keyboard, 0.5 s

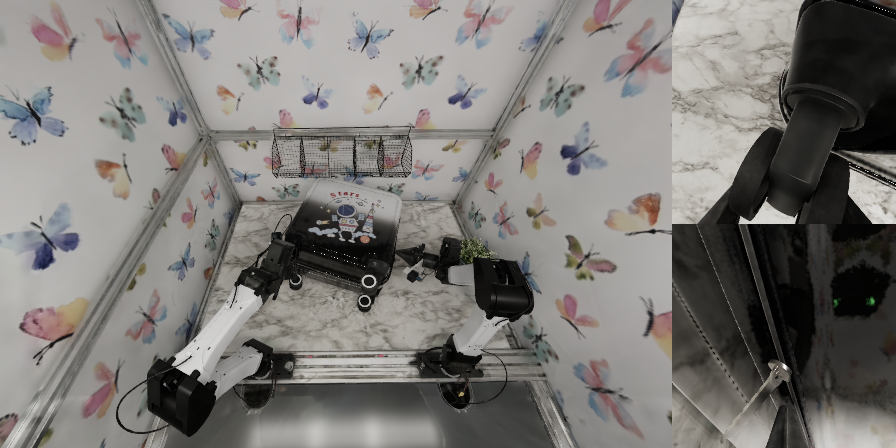R 248 780 483, -89 18 42, -8 -97 24, 0. L -181 706 391, -8 75 65, 99 2 10, 59. Camera 897, 0 78 63, 100 0 0

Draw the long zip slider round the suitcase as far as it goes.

L> r1 s1 x36
